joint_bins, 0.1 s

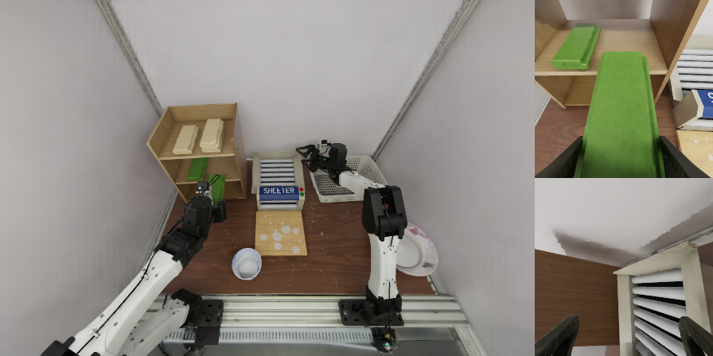R joints 7 131 99 15 -41 59, 609 -120 182, 63 74 -23, 11 -38 -92, 90. L joints -21 56 42 -18 -21 -11, 324 252 216, 87 7 -49, 6 -100 -2, 71. Camera -42 39 795, 64 1 -77, 0 -100 -1

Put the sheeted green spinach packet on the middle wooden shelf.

128 128 128 128 128 128 255 128 127 128 128 129 128 181
